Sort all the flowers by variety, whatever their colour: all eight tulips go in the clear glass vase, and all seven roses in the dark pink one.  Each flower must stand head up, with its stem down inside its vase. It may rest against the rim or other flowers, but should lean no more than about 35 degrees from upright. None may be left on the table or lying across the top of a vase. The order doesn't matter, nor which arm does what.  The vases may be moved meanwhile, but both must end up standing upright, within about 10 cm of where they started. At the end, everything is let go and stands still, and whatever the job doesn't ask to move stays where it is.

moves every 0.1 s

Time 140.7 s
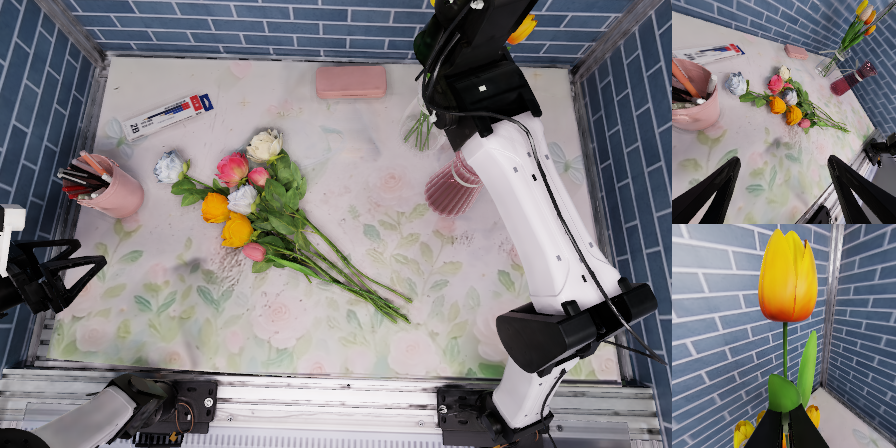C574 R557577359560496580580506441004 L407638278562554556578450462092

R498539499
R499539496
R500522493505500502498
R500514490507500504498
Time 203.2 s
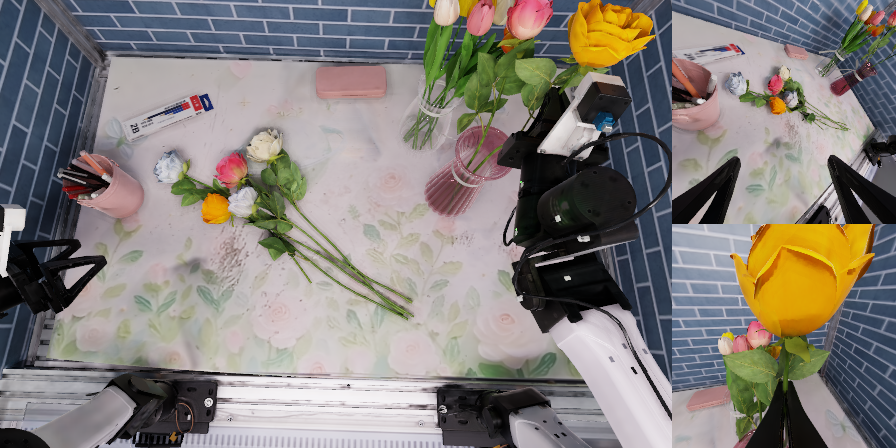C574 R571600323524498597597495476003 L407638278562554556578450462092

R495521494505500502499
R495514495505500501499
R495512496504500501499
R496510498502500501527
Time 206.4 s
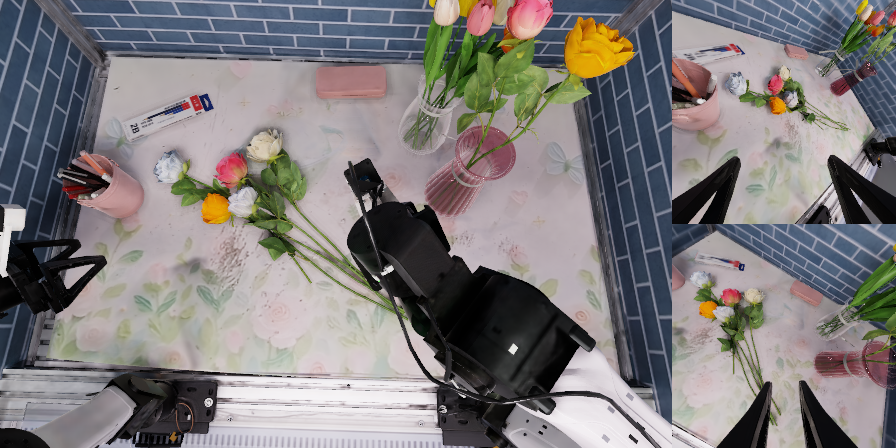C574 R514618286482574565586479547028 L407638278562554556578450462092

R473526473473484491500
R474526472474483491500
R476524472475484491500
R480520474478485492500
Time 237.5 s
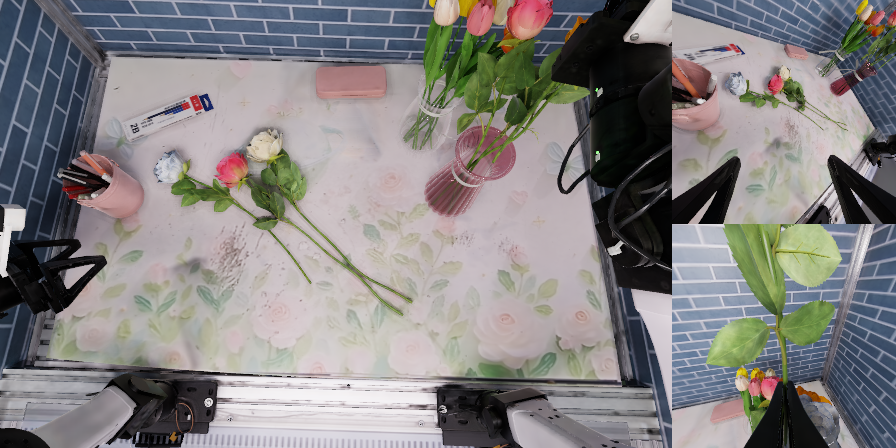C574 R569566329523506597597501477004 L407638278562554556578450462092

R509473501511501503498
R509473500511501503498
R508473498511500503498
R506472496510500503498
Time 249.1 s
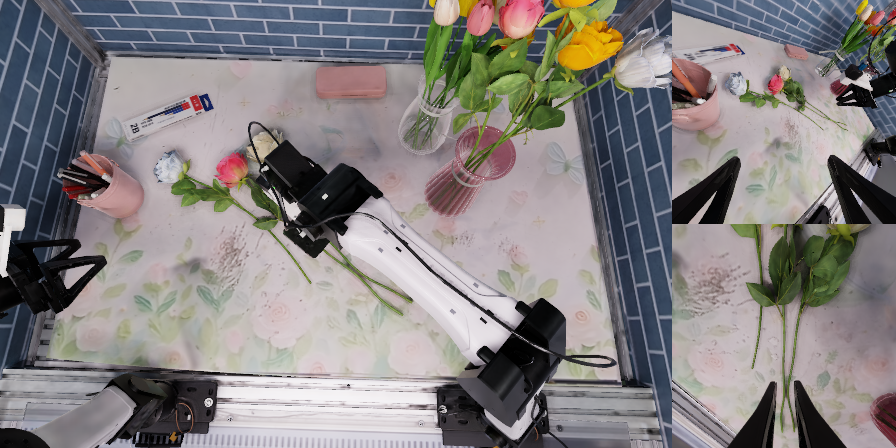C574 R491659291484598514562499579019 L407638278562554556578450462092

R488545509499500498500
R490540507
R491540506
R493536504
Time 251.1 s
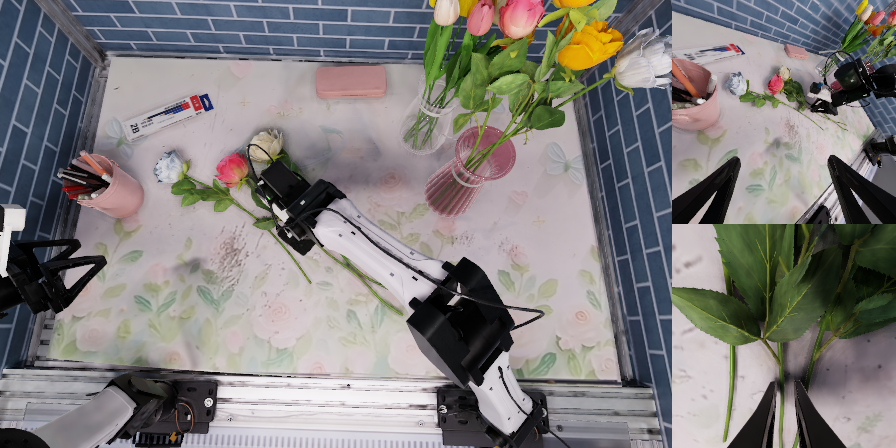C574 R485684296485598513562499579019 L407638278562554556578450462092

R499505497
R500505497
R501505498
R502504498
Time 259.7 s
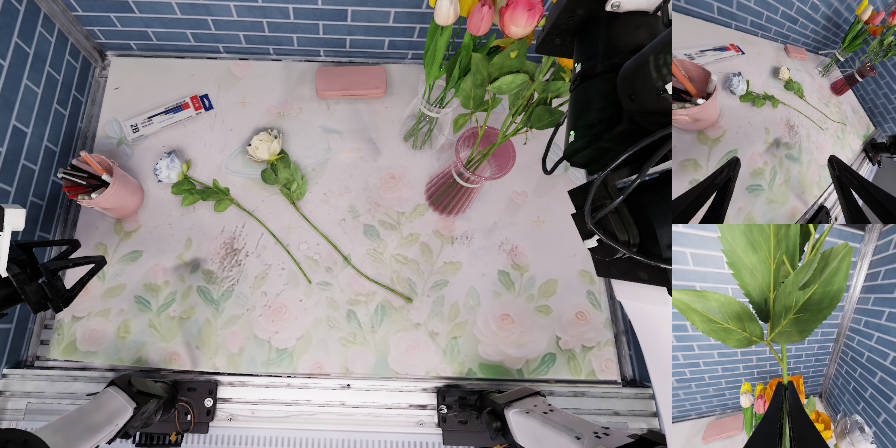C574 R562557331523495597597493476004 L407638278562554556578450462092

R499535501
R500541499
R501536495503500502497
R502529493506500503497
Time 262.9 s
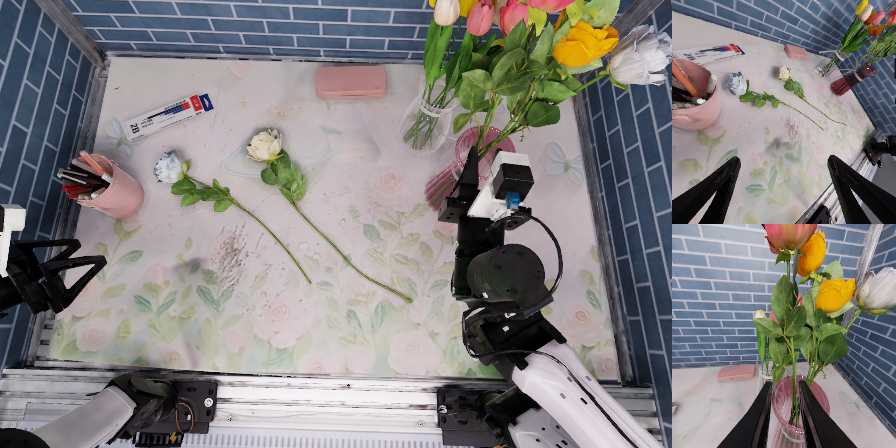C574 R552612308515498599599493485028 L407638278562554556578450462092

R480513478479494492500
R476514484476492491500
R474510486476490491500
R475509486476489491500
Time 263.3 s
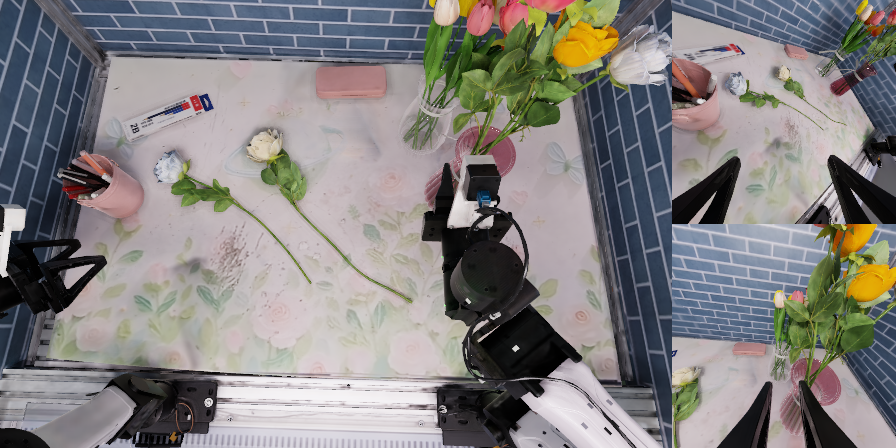C574 R544614304507515599599486495028 L407638278562554556578450462092

R474512486475488491500
R472518486473487491500
R472521486473486490500
R472521484473486491500
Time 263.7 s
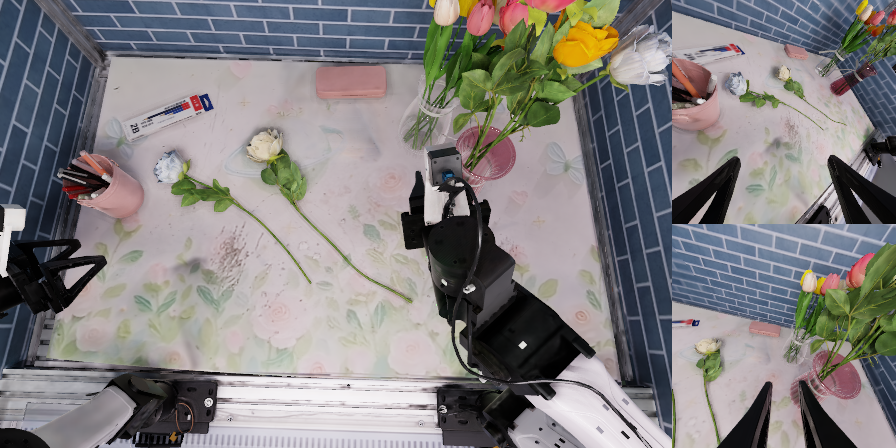C574 R534616302497536593597480511028 L407638278562554556578450462092

R473519483474486491500
R473518482474486492500
R475518482474486492500
R476518481474486492500
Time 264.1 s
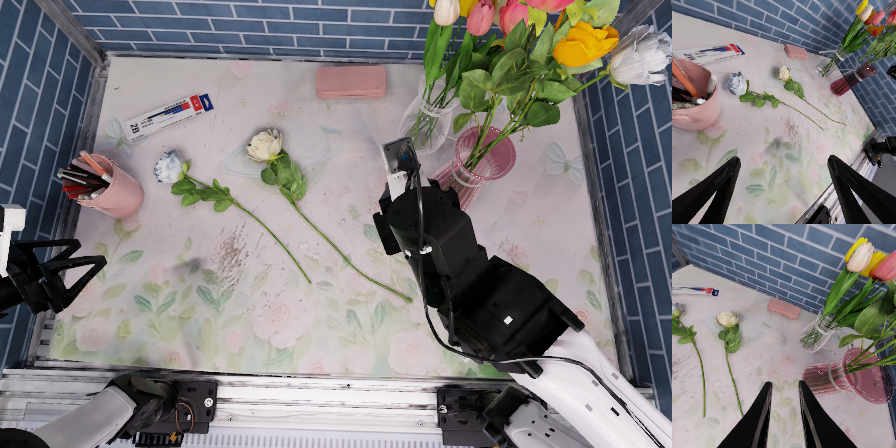C574 R523621299488559580593478531028 L407638278562554556578450462092

R477518480474485492500
R477518479474485492500
R478518479475485492500
R478518478475484491500
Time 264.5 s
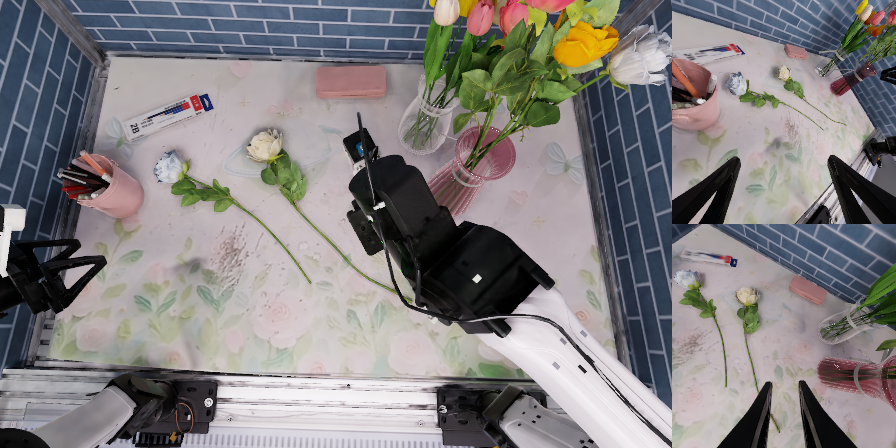C574 R514626297482576562587483546028 L407638278562554556578450462092

R478518477475483491500
R487513480481487493500
R490511480482488493500
R492509480483489493500
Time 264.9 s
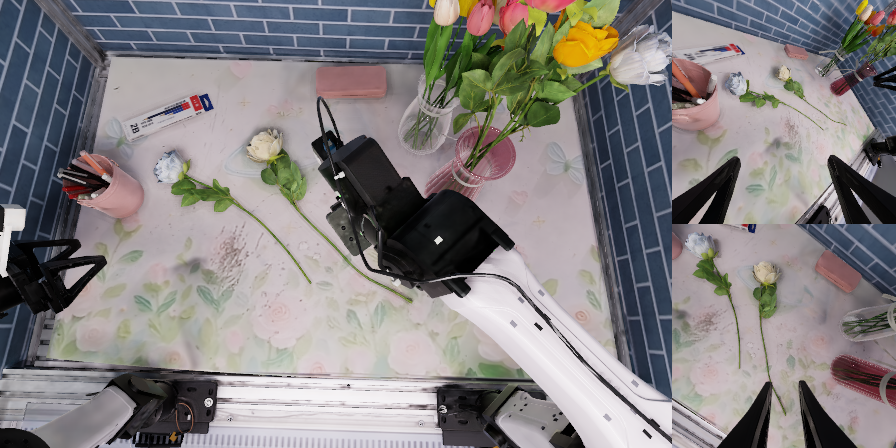C574 R507630294480587545580488558028 L407638278562554556578450462092

R489506483484489494500
R494506484487491495500
R498507484488492495500
R499504485489492495500
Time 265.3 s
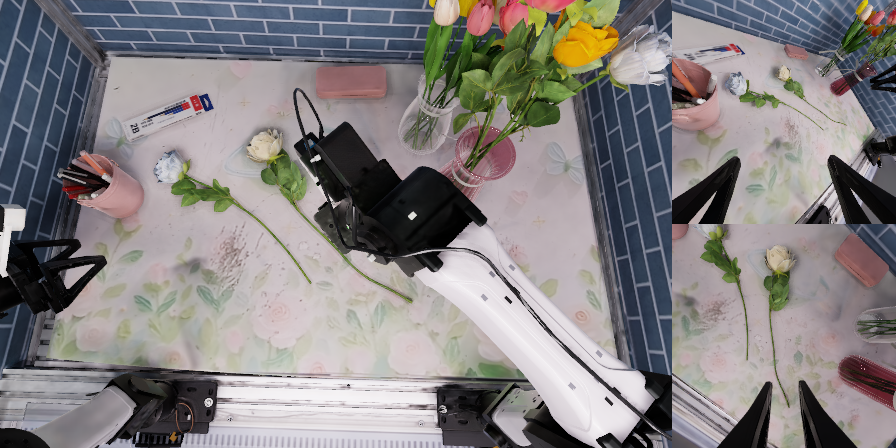C574 R504633293481592534576492564028 L407638278562554556578450462092

R497502487490492496500
R496503487490492496500
R497504486489493496500
R497504487489493496500
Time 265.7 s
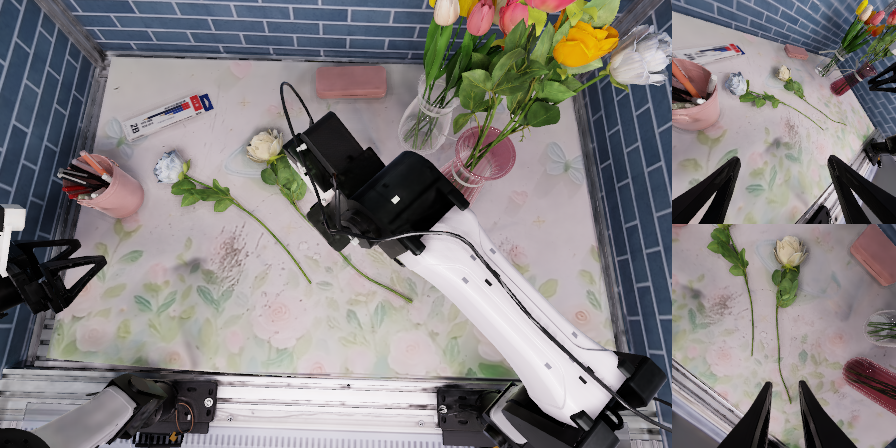C574 R501633292481594528574495568028 L407638278562554556578450462092

R499503487491494496500
R502502487493495497500
R504500488495496497500
R504499490496496498500
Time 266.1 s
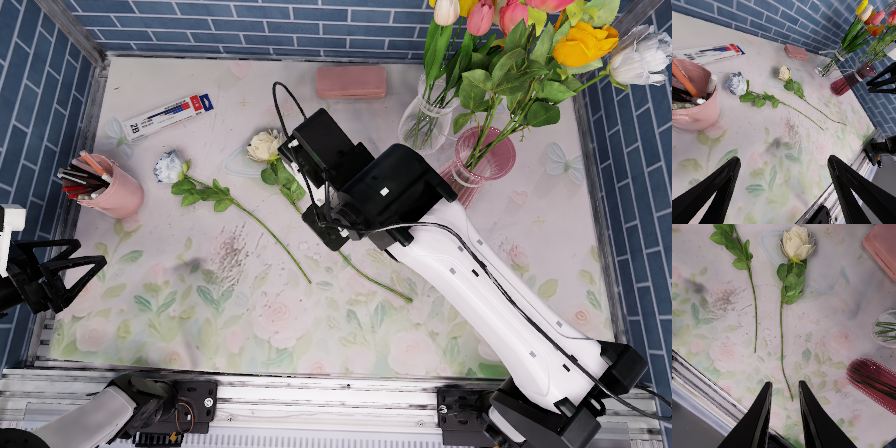C574 R500635291481595523572497570028 L407638278562554556578450462092

R504498491496497498500
R504498492497497498500
R503499493497497499500
R502501495498498499500
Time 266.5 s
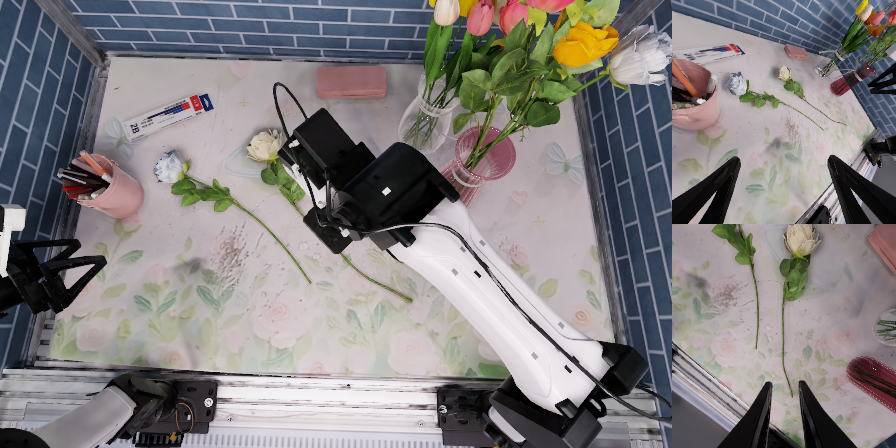C574 R501634289482596521570498571028 L407638278562554556578450462092

R501501497
hold
hold
hold
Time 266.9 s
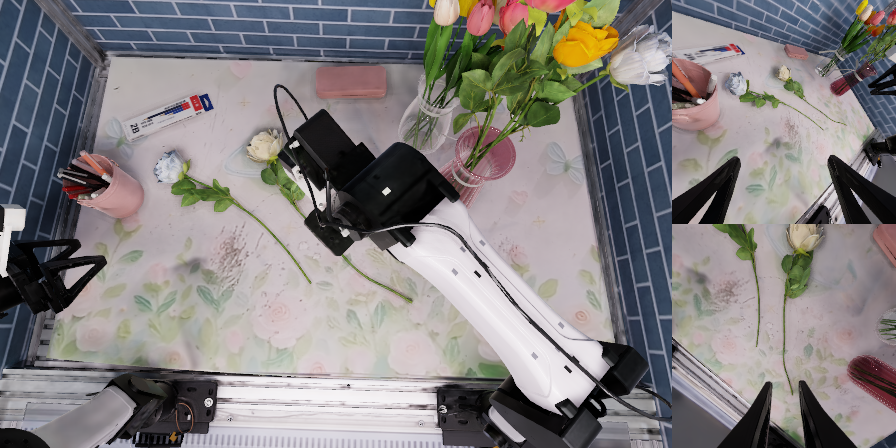C574 R501634289482596519569499572028 L407638278562554556578450462092

hold
R496513504500501500493
R492528508499501499493
R490537510498501498495
R487545512498501498500
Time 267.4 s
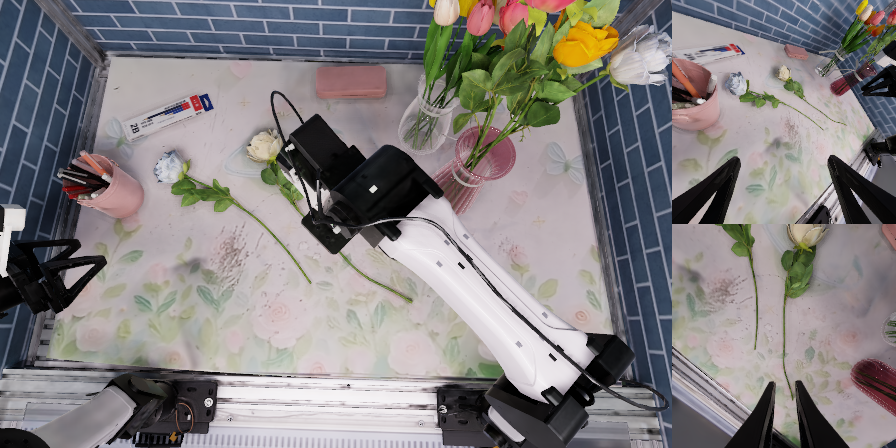C574 R499641290484597518569499572021 L407638278562554556578450462092

R486546513498502499500
R486541512
R486540514500502500500
R485541514500502500500
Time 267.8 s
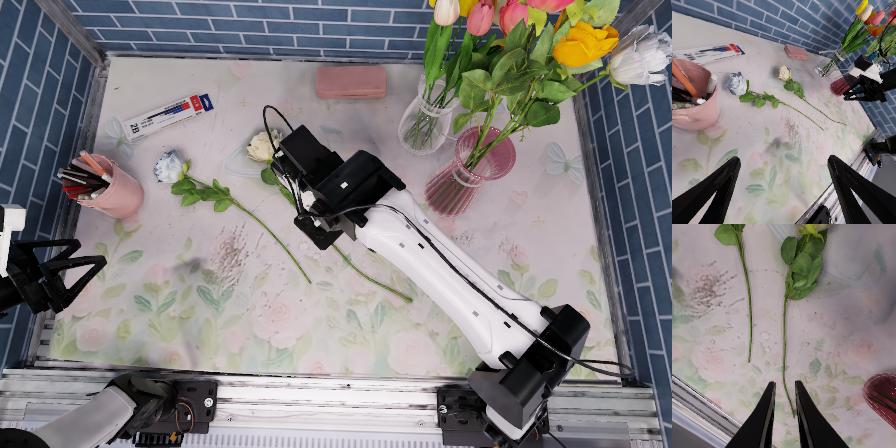C574 R496653294485598516569499572021 L407638278562554556578450462092

R486540513
R488543512499503499500
R488545512499503499500
R490539511499503499500
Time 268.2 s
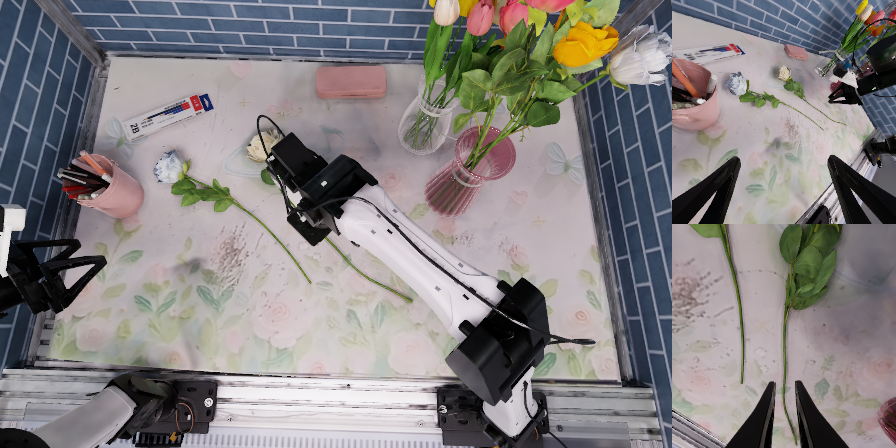C574 R492666297487598514570499572021 L407638278562554556578450462092

R492539508
R494535506
R496531505
R497529504
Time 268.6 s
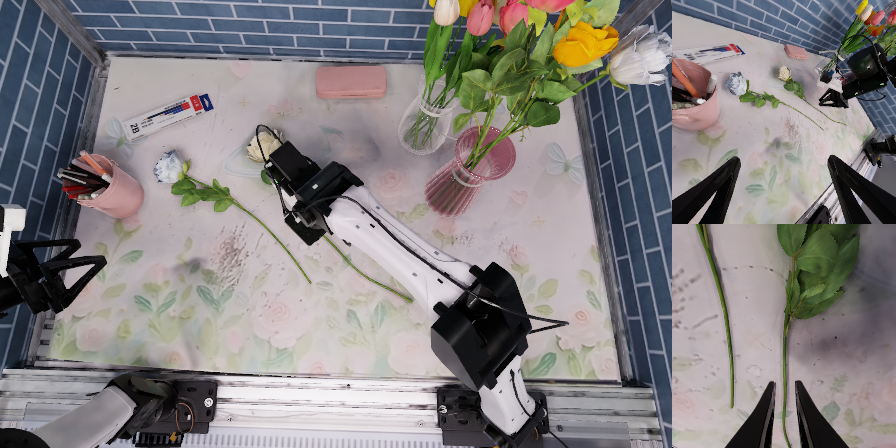C574 R490675299487598514570499572021 L407638278562554556578450462092

R497526504
R498521503
R499519502
R500518501
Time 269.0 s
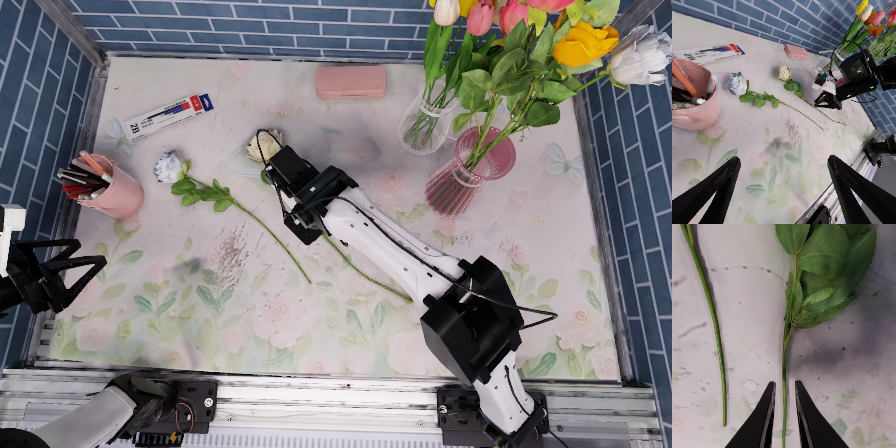C574 R489680300486598515570499572021 L407638278562554556578450462092

R501516500
R502517499
R502516499
R501516499
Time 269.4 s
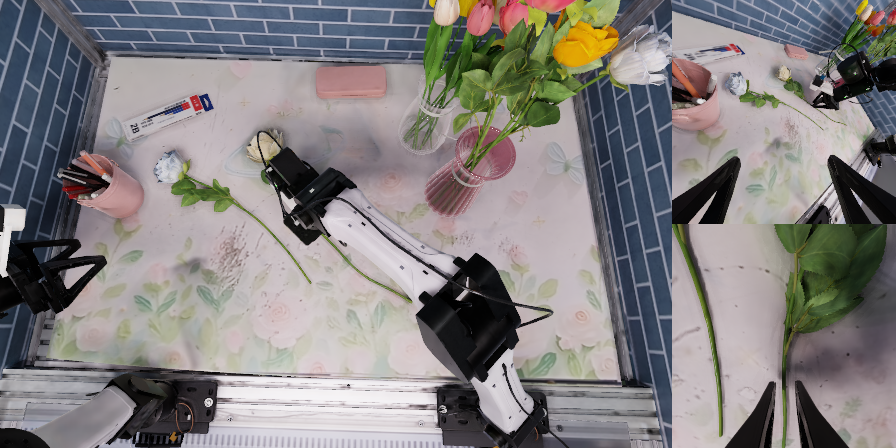C574 R489682301486598515570499572021 L407638278562554556578450462092

R499515500
R500513499
R500509500
R500505501
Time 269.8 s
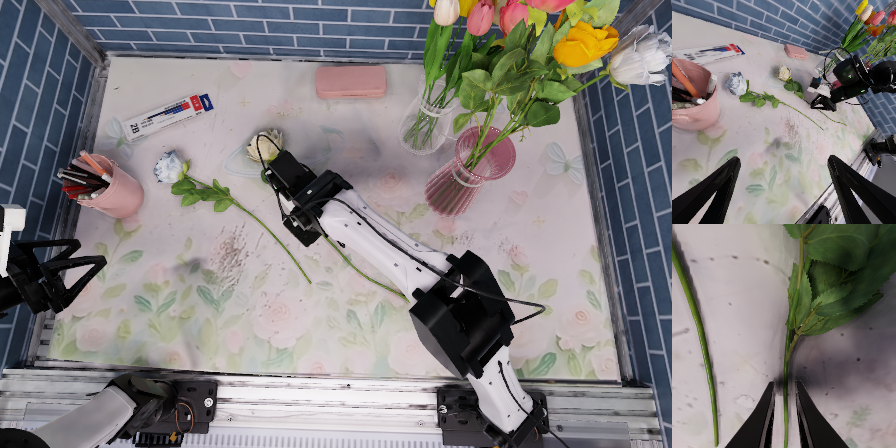C574 R488685300487598514570499572021 L407638278562554556578450462092

R500504501
R500504501
R500504501
R500504501
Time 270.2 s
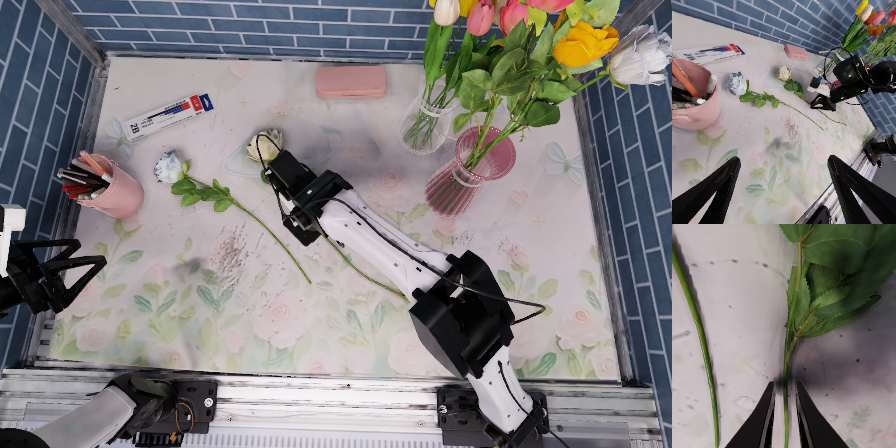C574 R488685301487598514570499571021 L407638278562554556578450462092

R501504500
R501503500
hold
hold
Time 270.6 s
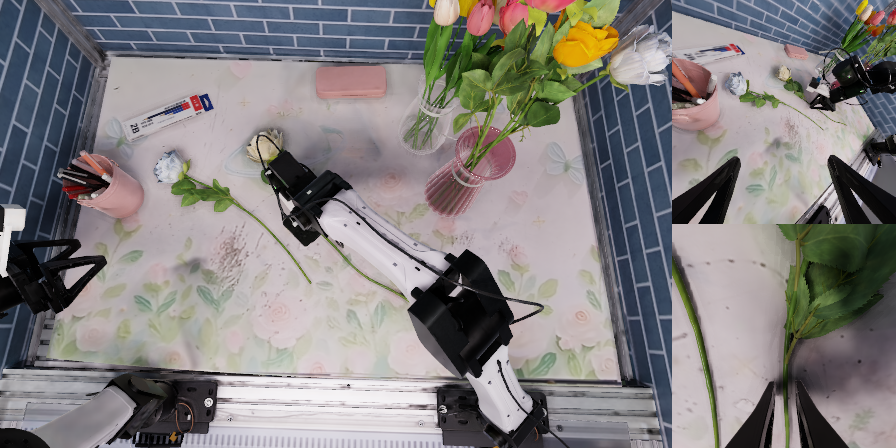C574 R488685301487598514571499570021 L407638278562554556578450462092

hold
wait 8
R500501500500500500480
R500500500500500500480
R502482499503500504494
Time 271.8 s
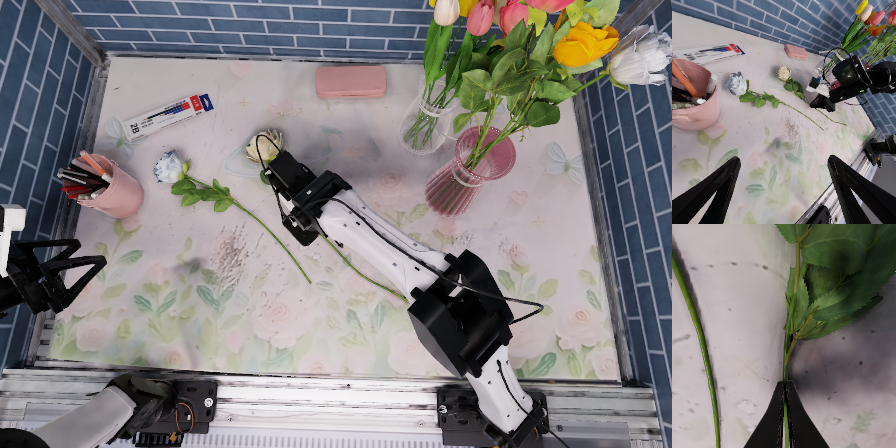C574 R488685301486598514571500570004 L407638278562554556578450462092

R503464499506500508500
R505441497511500514500
R504418499515500520500
R497422506515500519498
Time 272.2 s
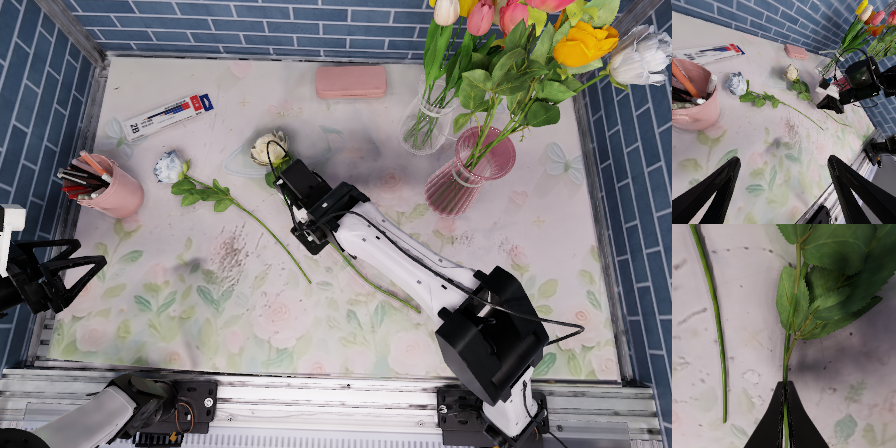C574 R491680296483597517571500570004 L407638278562554556578450462092

R495413508518500523498
R499416505518500523498
R510414499517501523498
R507427503514501519498
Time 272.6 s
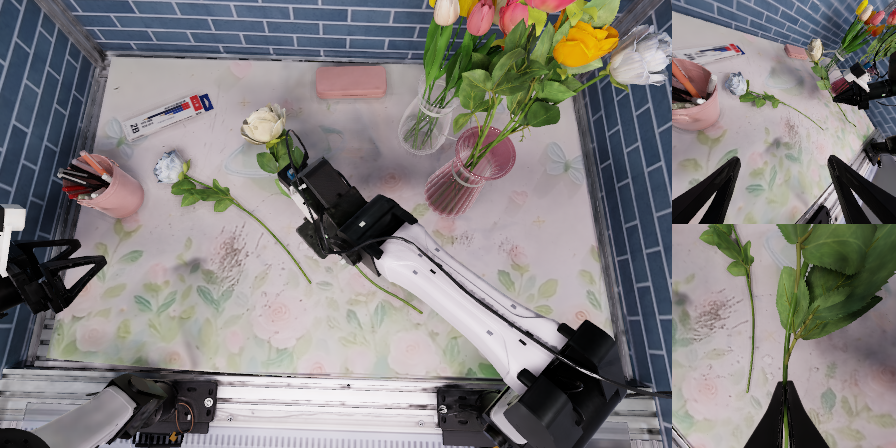C574 R492658295465588532571502571004 L407638278562554556578450462092

R506421507517502521498
R510422513518504519498
R518417517520507518498
R513428517517506515498
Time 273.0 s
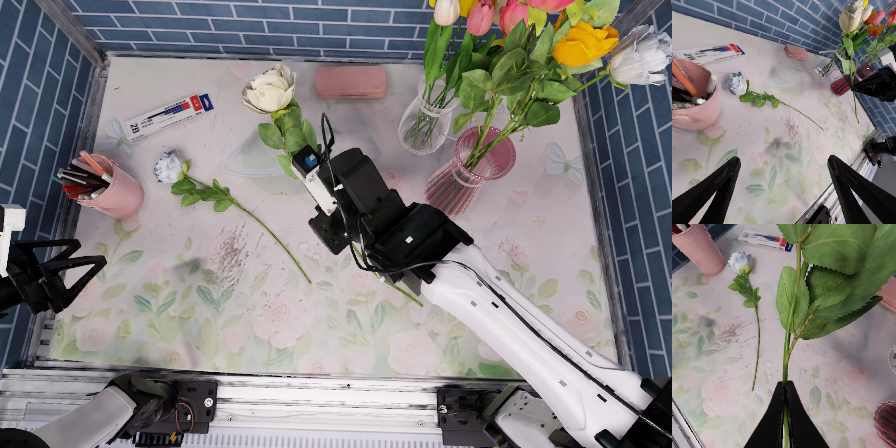C574 R496640298455578544573503569004 L407638278562554556578450462092

R515424521519508515498
R517421522520509515498
R516431520517508513498
R520416523520510515498
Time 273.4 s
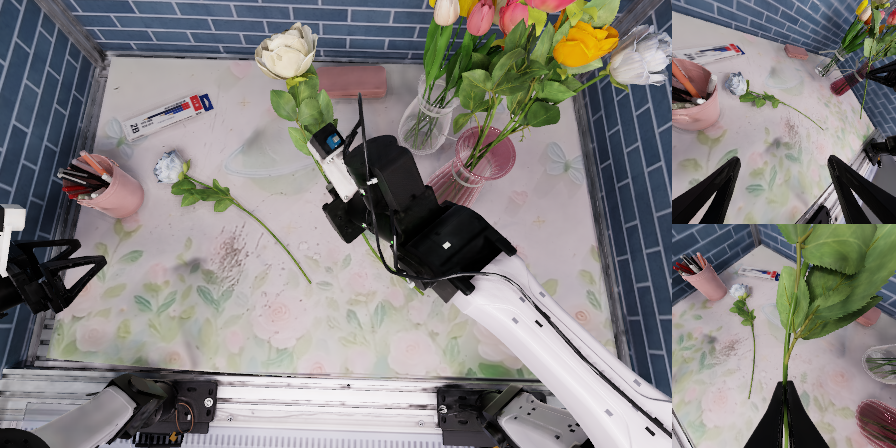C574 R500630302453570554576501565004 L407638278562554556578450462092

R514427517518507513498
R518417519521509515498
R515430514518507513498
R523418517521509515498
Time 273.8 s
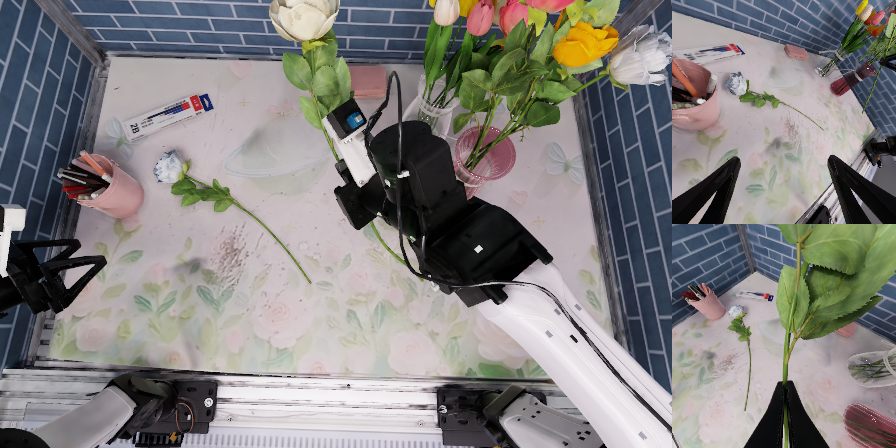C574 R503619306452561563580500561004 L407638278562554556578450462092

R519428513518508513498
R526415515521510515498
R520425510519507513498
R530416511522509514498
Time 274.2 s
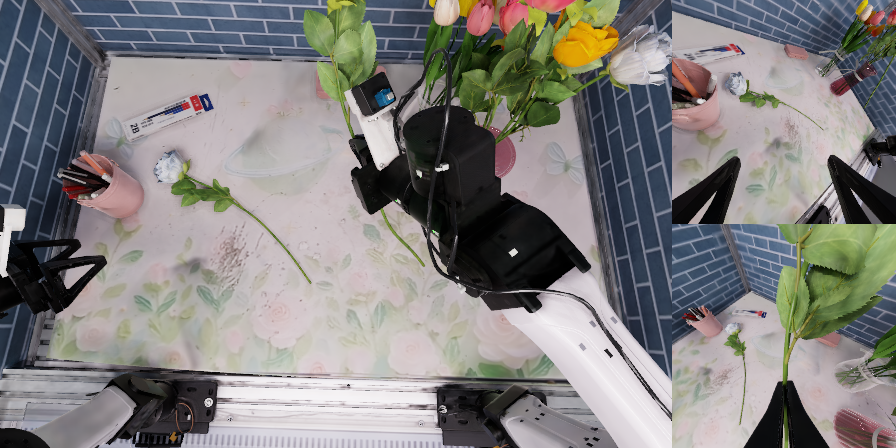C574 R508608310453552571583500556004 L407638278562554556578450462092

R525428506519507512498
R533417507521509514498
R526427504519507512498
R536418504522509514498
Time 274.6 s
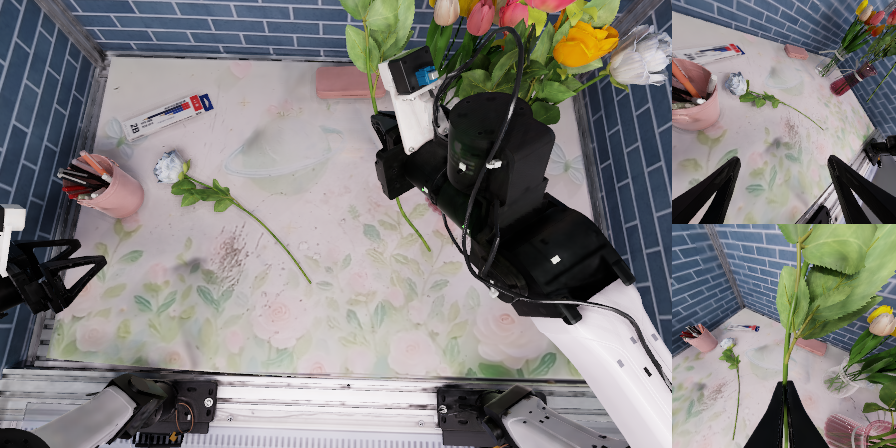C574 R514598313455543578587499550004 L407638278562554556578450462092

R529429500519507512498
R539420499522508514498
R530430497519506512498
R541423495521507513498
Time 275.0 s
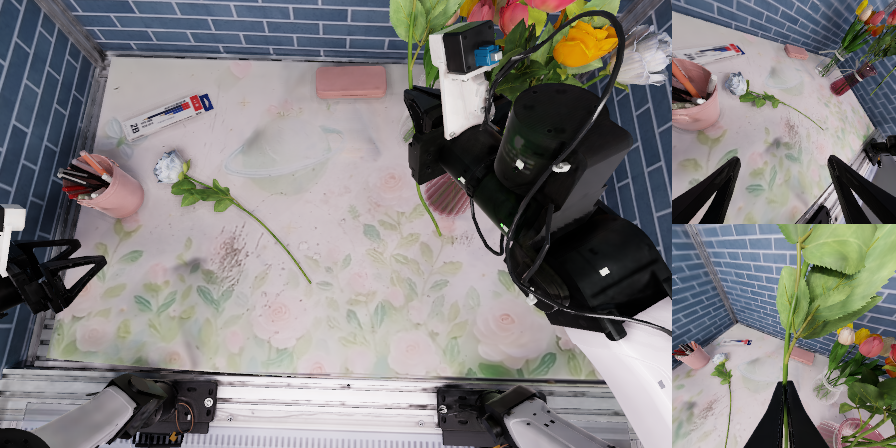C574 R523589315459532585590500543004 L407638278562554556578450462092

R531433492519505511498
R542425491521506513498
R530434489519504511497
R541428487521505512497
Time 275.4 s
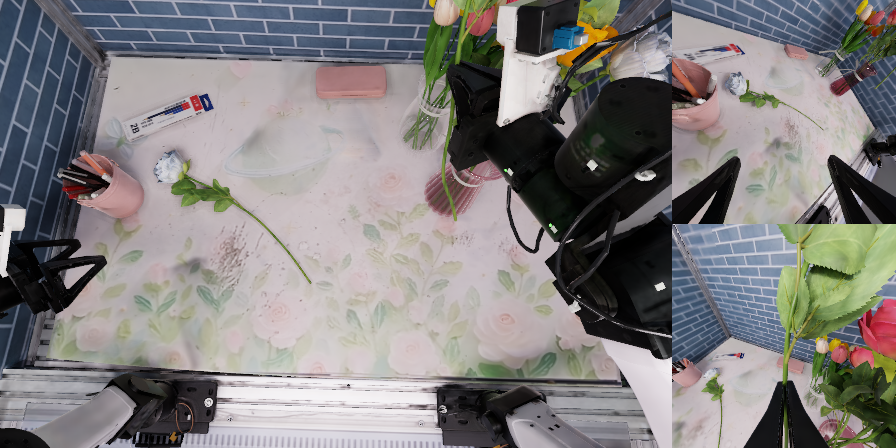C574 R533579316464522591593501537004 L407638278562554556578450462092

R548423485523506513497
R540431485521504511497
R543430488522505512497
R542431492523504512497
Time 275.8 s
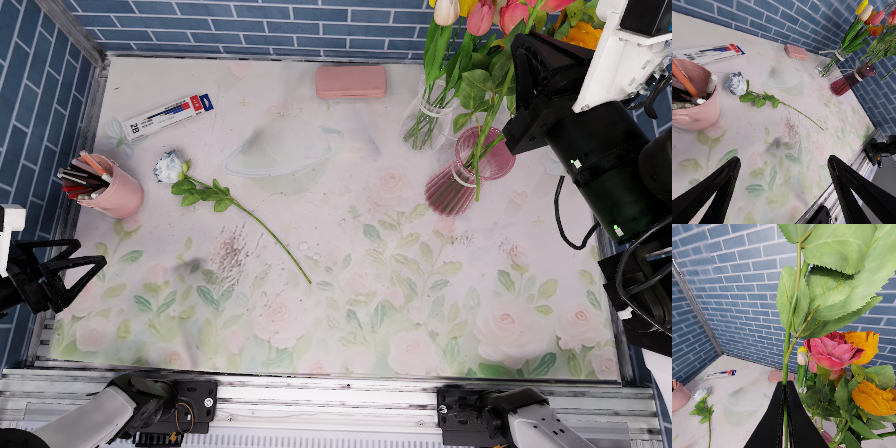C574 R546569317469509595595504530004 L407638278562554556578450462092

R533442498521503510497
R523451500519502508497
R507460499516499505497
R502469500513498504497
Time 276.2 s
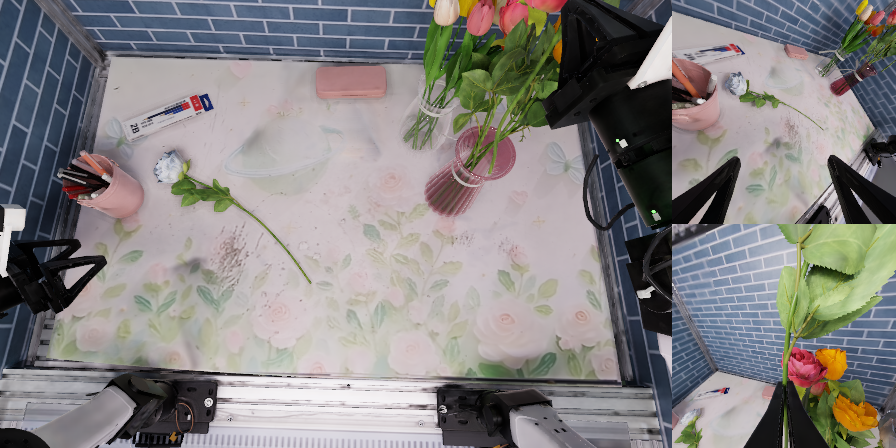C574 R553563320473499596596507527004 L407638278562554556578450462092

R503473499511499503497
R504472498511500503497
R506472497511501503497
R507473497511501503497
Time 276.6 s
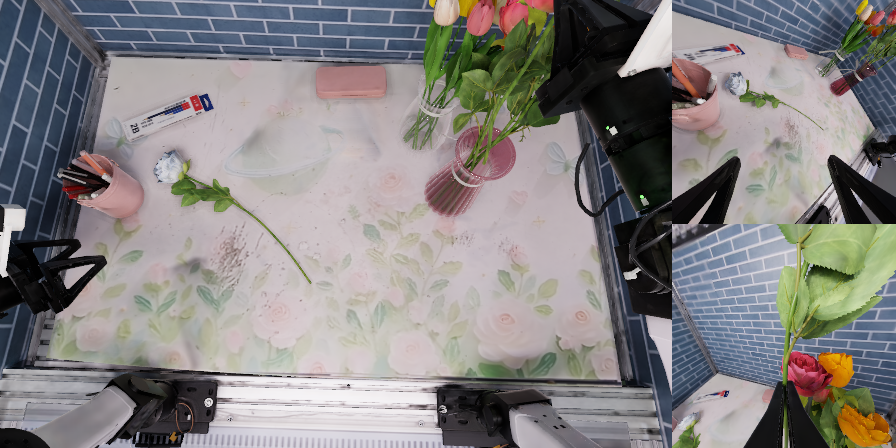C574 R552563324472497596596507528004 L407638278562554556578450462092

R508473497510501503497
R508473494510501502497
R507474492509500502497
R506473490509500502497
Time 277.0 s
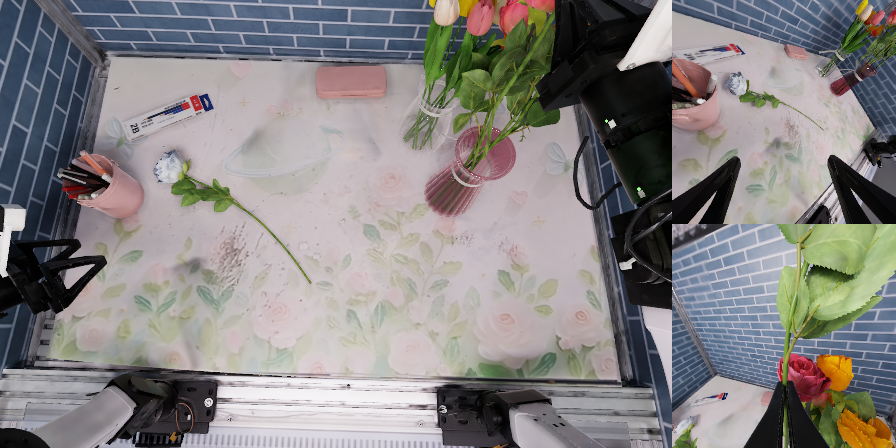C574 R553563325472496596596508528004 L407638278562554556578450462092

R505472489509500502497
R505473489509501502497
R505473489509501502497
R505475489508501502497
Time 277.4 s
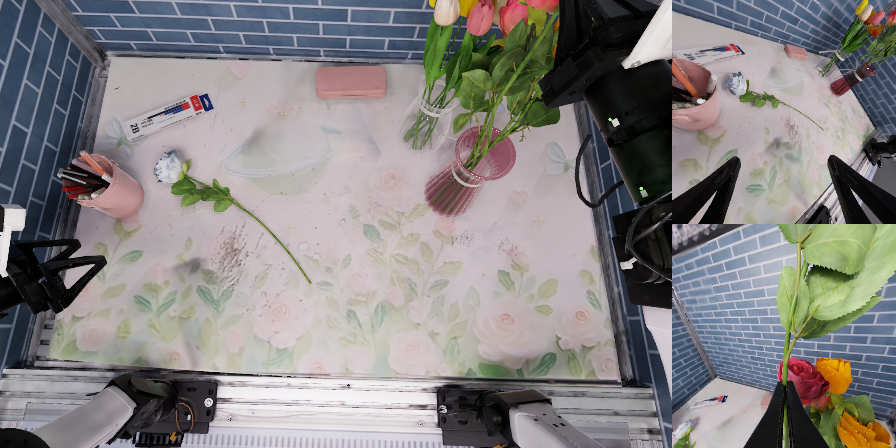C574 R553562325473493596596508528004 L407638278562554556578450462092

R504478490507500501497
R503482490505500501497
R502486492504500500497
R500491495
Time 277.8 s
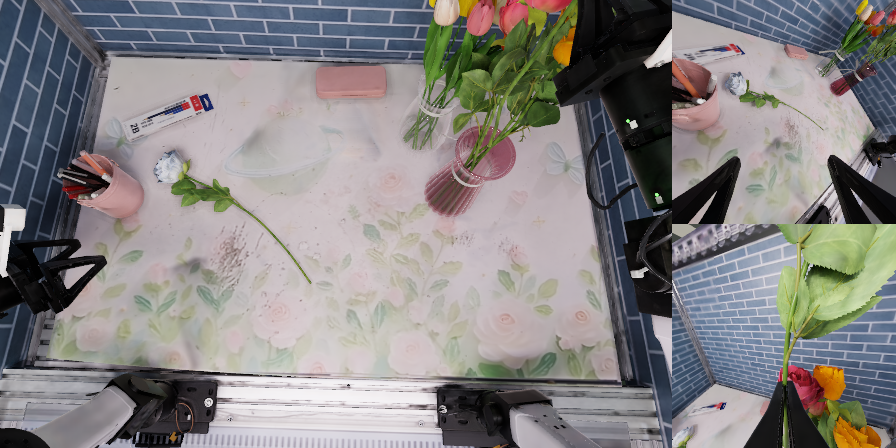C574 R554557323473488596596507528004 L407638278562554556578450462092

R500497498
R499502501
R499504502
R499504502
R499504502
R499504501
R499504501
R499504502
R500504501
R500504502
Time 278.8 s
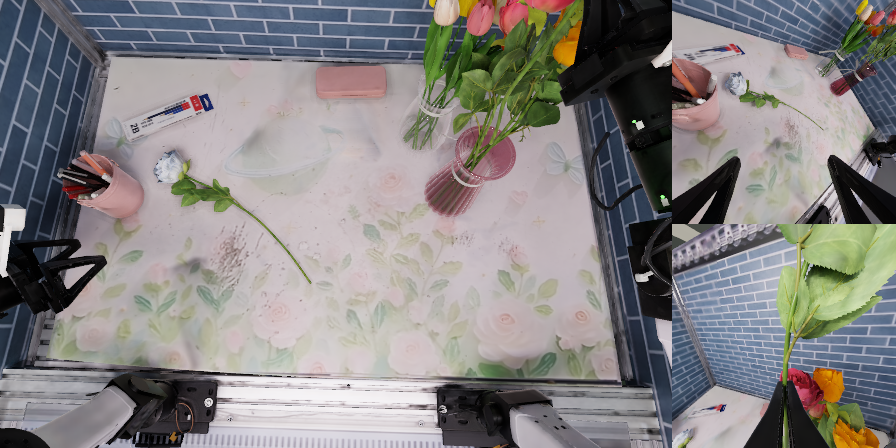C574 R554556322473487595596507528004 L407638278562554556578450462092

R500503501
R500503501
R500502501
R500502501
R499502501
R500513501
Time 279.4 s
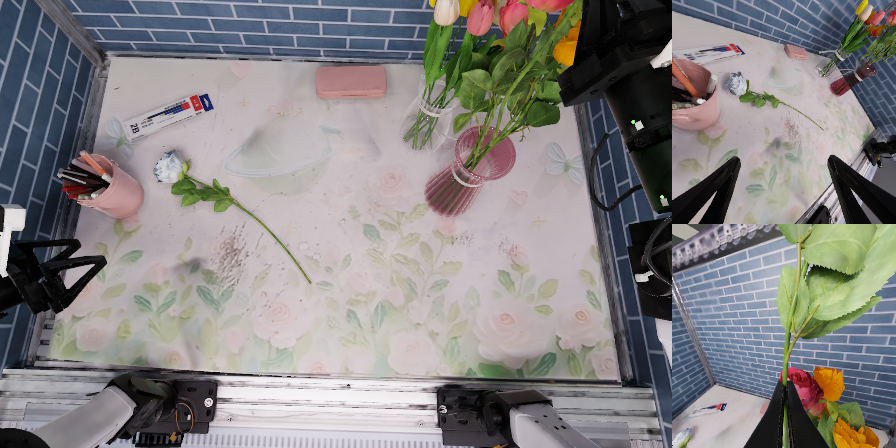C574 R554556322473488596596507528004 L407638278562554556578450462092

R500525502501500499497
R501539502
R501542499
R502521496505500500497
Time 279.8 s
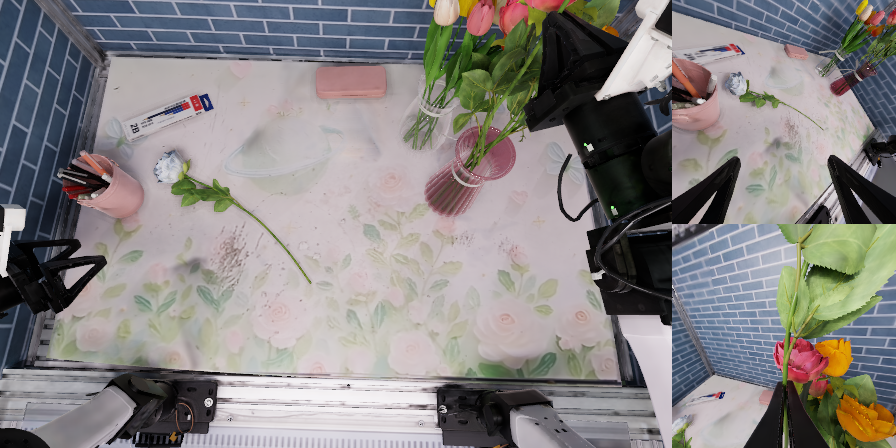C574 R554573324473494596596507528004 L407638278562554556578450462092

R504514494507500501497
R505512493509500501497
R505510493508500501497
R504517495506500501497
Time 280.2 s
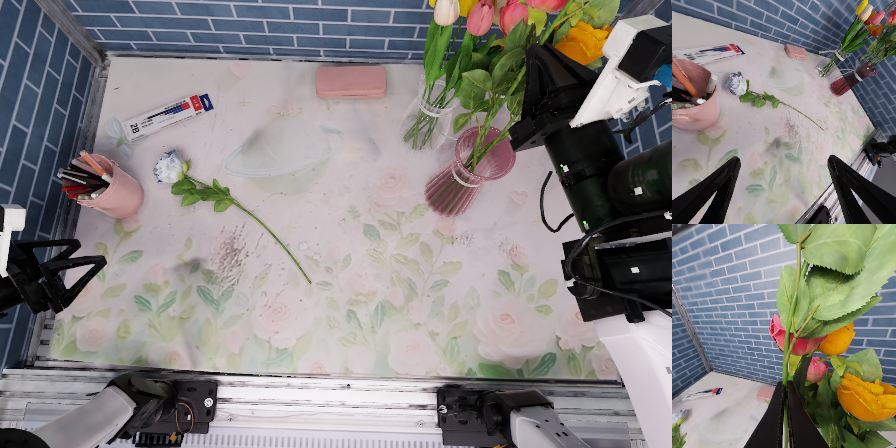C574 R555581324473492596596507528004 L407638278562554556578450462092

R505520495506500501497
R505516495506500501497
R506520495505500501497
R507520494506500501497
